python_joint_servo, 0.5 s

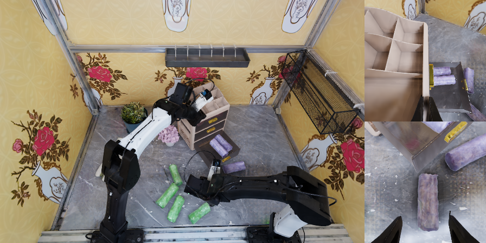R joints 68 94 53 -44 35 80, 198 -80 75, 58 -15 -80, -25 -97 0, 61. L joints -33 117 113 -39 22 19, 432 -48 259, 38 -68 -63, -88 -48 0, 8. Camera -140 63 885, 65 -2 -76, -2 -100 1
right.servo_j([1.192, 1.633, 0.929, -0.768, 0.617, 1.404])
right.gripper.move(0.061)
left.servo_j([-0.568, 2.036, 1.964, -0.674, 0.382, 0.323])
left.gripper.move(0.008)

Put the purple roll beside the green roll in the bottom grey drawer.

right.servo_j([1.206, 1.630, 0.931, -0.795, 0.683, 1.440])
right.gripper.move(0.062)
left.servo_j([-0.569, 2.046, 1.964, -0.652, 0.348, 0.292])
left.gripper.move(0.000)
